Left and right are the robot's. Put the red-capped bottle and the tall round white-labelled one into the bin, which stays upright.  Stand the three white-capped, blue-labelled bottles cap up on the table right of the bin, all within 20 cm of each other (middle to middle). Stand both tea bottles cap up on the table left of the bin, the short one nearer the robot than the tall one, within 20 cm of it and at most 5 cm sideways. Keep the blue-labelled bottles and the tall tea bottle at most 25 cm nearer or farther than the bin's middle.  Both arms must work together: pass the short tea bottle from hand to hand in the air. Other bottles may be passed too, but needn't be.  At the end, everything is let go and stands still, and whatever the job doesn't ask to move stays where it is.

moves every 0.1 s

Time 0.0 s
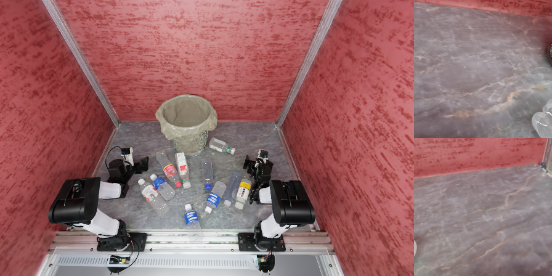C550 R565696381512525596599505486091 L405701382511537592599484494091

R495504495495499501500 L503504497494500497500
R490508491491499502500 L506507495488501494500
R476507482485497502500 L511501493479501489500
R467504475481495502500 L516491494474501485500
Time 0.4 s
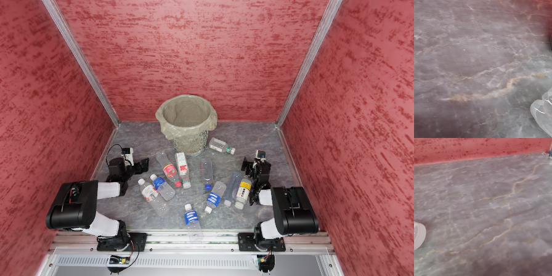C550 R560697377508533594599504490091 L406702381513548587597477498091

R459507464474494501500 L522487488466500481500
R458513458468494500500 L527495477456499479500
R454516449462493498500 L529501464446497478500
R454519440458493496500 L529501455440494479500
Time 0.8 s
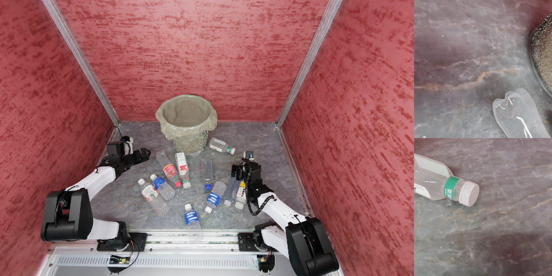C550 R542694366496554584600502503091 L412692382523568569591460509091

R451516432456491495500 L529496449435492482500
R450510428456490494500 L530495443431491484500
R449503427457491495500 L528491451438492488500
R448500429459491495500 L526486460446493491500
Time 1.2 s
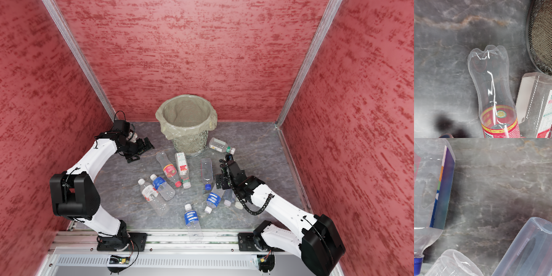C550 R520693348486581557598502522091 L420685379532590531582458537091

R448499428460492495500 L520488471460495495500
R447497427461493496500 L516491480472497496500
R446494428462495496500 L510497478480498498500
R445491429463496496500 L506500480486499498500
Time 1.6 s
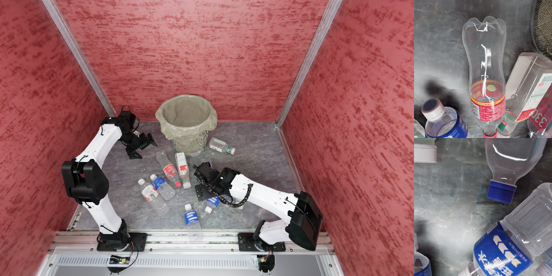C550 R498691328483596523594508534091 L424681378535593512580464548091

R450491437467497496500 L505501482489499498500
R455491444471498496500 L504501486492500498500
R470493458479499496500 L505501489493500498500
R480494469485500496500 L505500490494500498500
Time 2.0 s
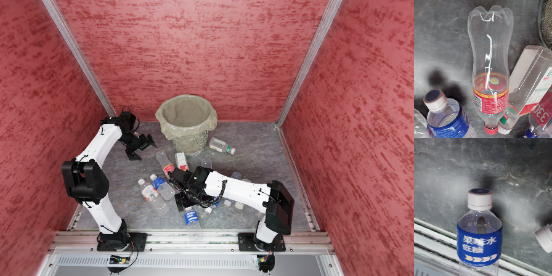C550 R481689314484599500592515537091 L424681376535593508579466551091

R494496480490501496500 L504500492495500499500
R502496487493501496500 L503500495496501499500
R506497491495501497500 L501500497
R506497492496501497500
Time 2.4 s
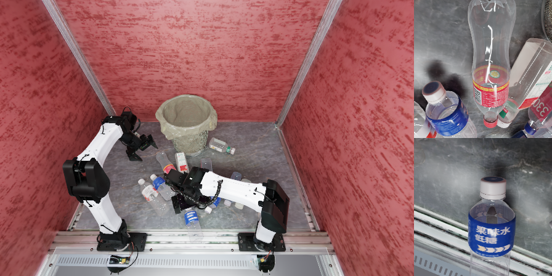C550 R479689312485599495592516536091 L425681375536593505579466552091

R505497494497501497500
R505497494497501497500
R504498495497500498500
R503499496
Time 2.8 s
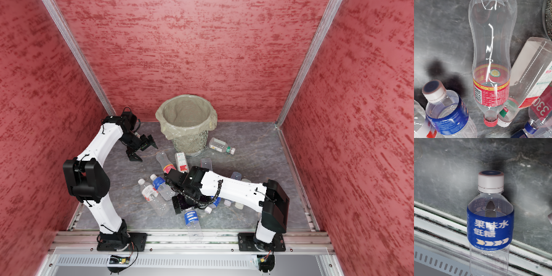C550 R480688311486599494593515535091 L426681374537593504579467552091

R502501497
hold
hold
hold
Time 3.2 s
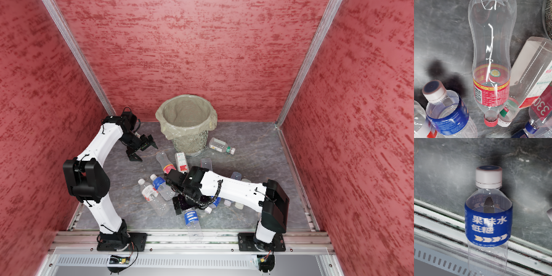C550 R481688310487599492593515535091 L426681374537593504579467551091

hold
hold
R497511499499500495500 L501508507497500501500
R496522498497501491500 L502516514493500501500
R491544497495501486500 L505533528488501502500
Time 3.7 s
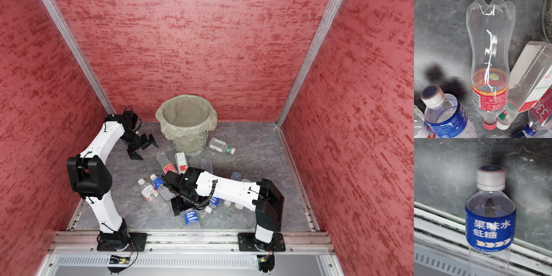C550 R479692309493599490593510535091 L426684378536593502579468552091

R490559497494501484500 L508546536484501502500
R493562498496501489500 L511557539486501502500
R495558499499501495500 L514561537490501502500
R501541498 L515557518493501502500
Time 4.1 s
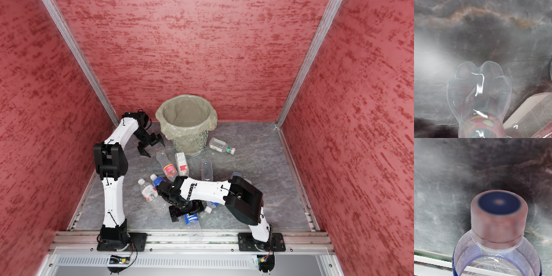C550 R477711308506599485594500535091 L428703393536593490580475554091

R505532497500501499500 L515551506495500501500
R504520499 L512538495496499501500
R503513500 L509531493497499501500
R504508499 L505522495497498501500
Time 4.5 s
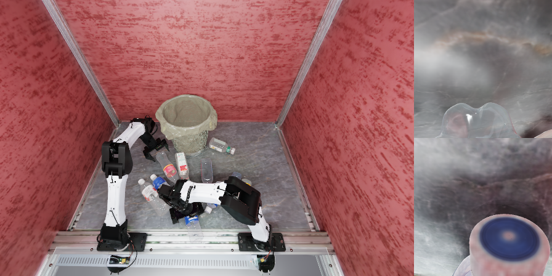C550 R477716308504599486594501535091 L432714393535592486581477554091

R506507498 L503514497498498501500
R508507498 L502509498
R507505498 L502508496497499501500
R504503499500501499460 L502508494497499501500
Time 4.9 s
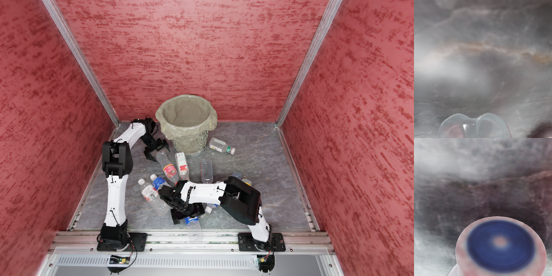C550 R478717308506599485594500534081 L432715394535593487581476554091

R502502500500500499460 L501507494496499501500
R502501500500500499475 L501507494497499501460
R501500501500500500489 L501505496498499501460
R501500501500500500490 L500503497498499501476
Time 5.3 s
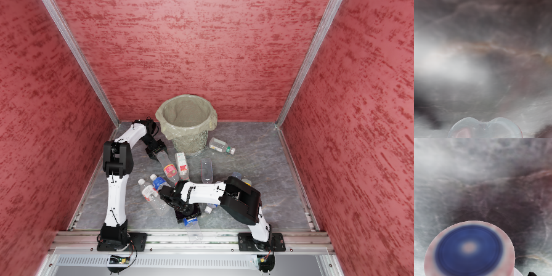C550 R478718307506599485594500534057 L432716393535592486580478555058

R501501500500500500490 L500501498499500501490
R502492500 L500501498499500501490
R503484499500500498490 L499502498499500501491
R504473499 L499493496
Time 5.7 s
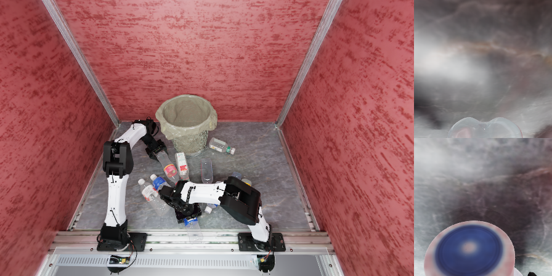C550 R479717307507599485594498534057 L433716393535592486580478556057

R504463499 L499484495498501501490
R508446511504500502490 L499473494
R516433522508500505490 L499462495
R531429541514500510490 L497453499501498498490
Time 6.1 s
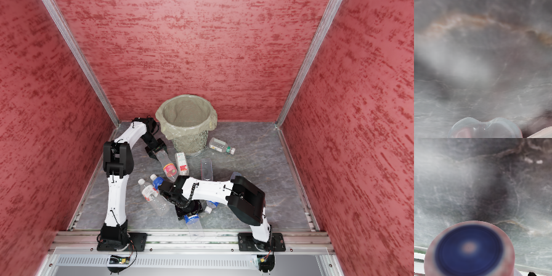C550 R481706310506599487594499533057 L433711392535592484581480555057

R544433557520501513490 L494449499502497496490
R554445568525501514490 L492442498504494494490
R558458571527500513490 L491432498507492491490
R557465573530500512490 L491413501514490489490
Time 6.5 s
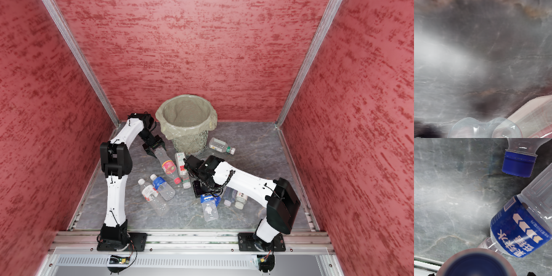C550 R499690330492599506597506525057 L432702391538591485578478559057

R555465576532500513490 L493397504521489487490
R556463578536500513490 L499383505529489487490
R557459580538500513490 L503376505534490486490
R558457580542499511490 L507373507539491486490
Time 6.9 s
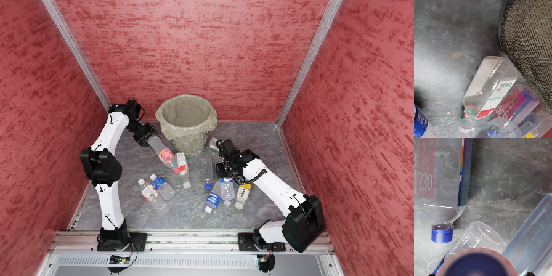C550 R521684353483593534598512517056 L431673390545589510570458558057

R558453581544498509490 L508373510543492485490
R559451579548497507490 L510370514547492485490
R560446580551496505490 L512366516550493486490
R563442576554495501490 L515360519554493488490
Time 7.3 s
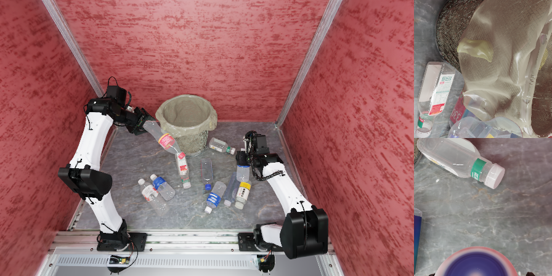C550 R545680373481575563598515512055 L433642392550574545560433544057

R564436574557494497490 L518354520558493490490
R565438569558493493490 L519352521562491493490
R566441564558493489490 L515348522566488496490
R563449556555493487490 L513349521572486505490
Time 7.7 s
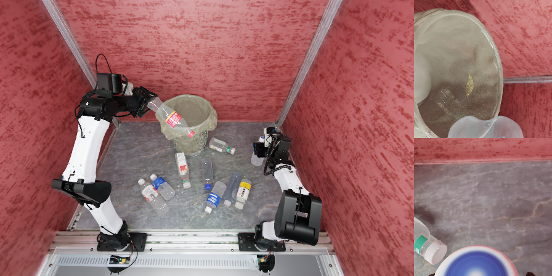C550 R570678392484546587599511513055 L442612399548545575558419512057

R559452549554494484490 L511347519577484513490
R547470538545494485490 L509364515576482525490
R539488529537496486490 L505379512573480534490
R521508516521496492490 L502411512560479537490
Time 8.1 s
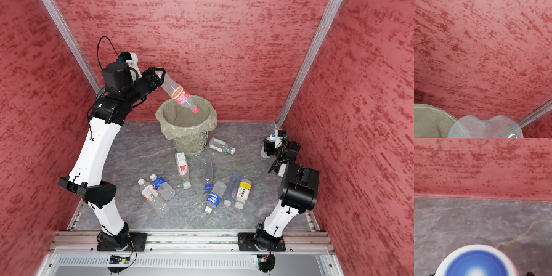C550 R586688404485524596599504514055 L453587406536507593578442474057

R507519507508497497490 L500432511550479538490
R499499503507497498490 L497458506533483531490
R499486504508497497490 L495474500521488525490
R499486503507498497490 L490472495515492515490
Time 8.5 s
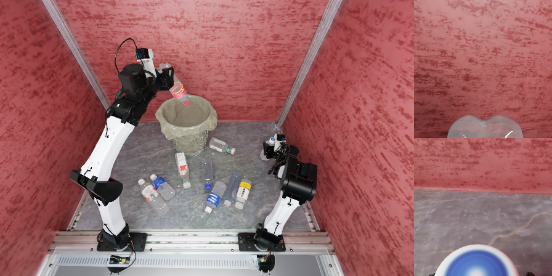C550 R587693404484523596599504516055 L457588412526500596594478474057

R500486503506498498490 L488469493514494507490
R500486502506499498490 L488466492513496502490
R500486502506499498490 L489464491513497500490
R501486502506499498490 L490463490513498498490
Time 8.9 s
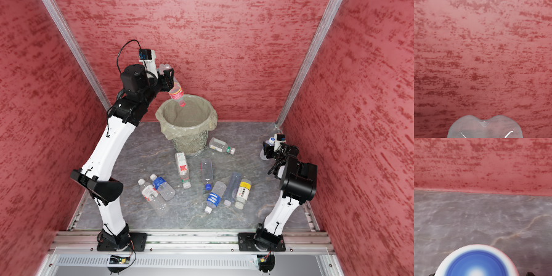C550 R587693405483521596598503517055 L456589412524501597596485476057

R501488502505499498490 L490463490512498498490
R501490502504500498490 L491464490512499497490
R502493501 L491465490511499496490
R502495501 L493471492509500496490
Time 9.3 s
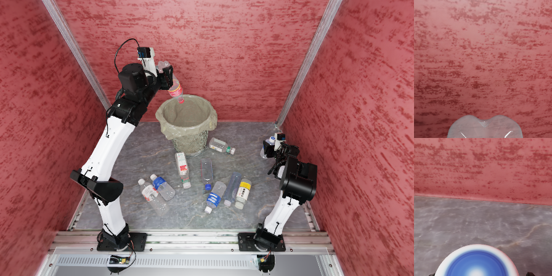C550 R586690405482518597598501518055 L456585412523496597596486476057

R502497501 L494477492507500497490
R502498501 L495483493505500497490
R501499501 L497491495
R501499501 L498496497
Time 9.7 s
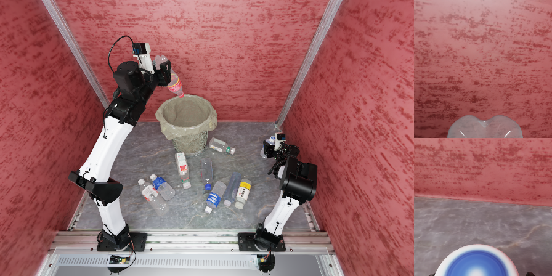C550 R587690405482518597598501518055 L455579410523489597596486475057

R501499501
L500505502
L500505502
L500506502
L500505502
L500505502
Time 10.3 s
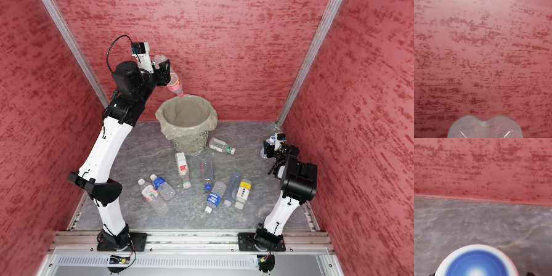C550 R587690405483518597598501517055 L455578409523489597596485475057

L500505502
L500505502
L500505502
L500503501
hold
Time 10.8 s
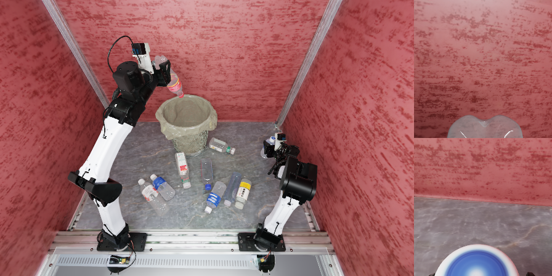C550 R587690405483518597598501517055 L455579410523490597596485476057

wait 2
R500505502 L502511504497500502490
R500511503 L504521508494500503490
R499515504 L508540517489499506490
R499517503 L512554523485499507490
R499509502 L516568530483499509490
